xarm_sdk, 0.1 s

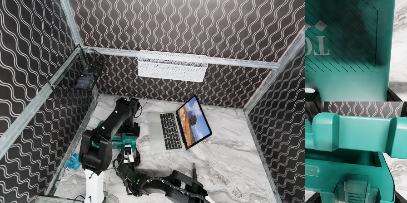R 308 222 42, 95 24 -19, 24 -97 -2, 76. L 345 225 119, -14 2 -99, 10 -99 -3, 74. Camera -60 76 876, 67 5 -74, 11 -99 3
right.set_servo_cartesian([308.5, 222.2, 42.1, -174.4, -79.2, 8.6])
right.set_gripper_position(692)
left.set_servo_cartesian([345.0, 224.7, 118.6, -178.2, 7.7, 6.1])
left.set_gripper_position(674)

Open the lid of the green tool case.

right.set_servo_cartesian([306.8, 217.1, 20.9, -173.9, -75.3, 8.6])
right.set_gripper_position(328)
left.set_servo_cartesian([352.6, 222.9, 138.0, -179.7, 3.0, 6.0])
left.set_gripper_position(298)
